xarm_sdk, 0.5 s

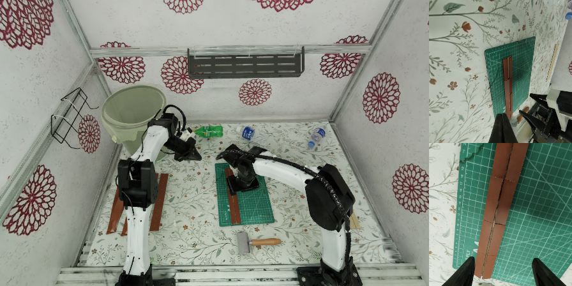R 314 -48 72, 8 9 -99, 23 -97 -7, 66. L 455 110 120, -6 -69 -72, -8 -72 69, 0. Camera -104 68 878, 64 -3 -77, -7 -100 -2
right.set_servo_cartesian([313.5, -47.9, 72.0, -176.2, -5.7, 13.0])
right.set_gripper_position(593)
left.set_servo_cartesian([454.7, 109.7, 120.0, 136.3, -0.6, -5.5])
left.set_gripper_position(0)

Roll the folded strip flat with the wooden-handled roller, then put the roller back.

right.set_servo_cartesian([265.0, -56.8, 91.2, -169.2, -20.1, 32.2])
right.set_gripper_position(599)
left.set_servo_cartesian([463.8, 49.4, 102.6, 136.2, -0.6, -5.6])
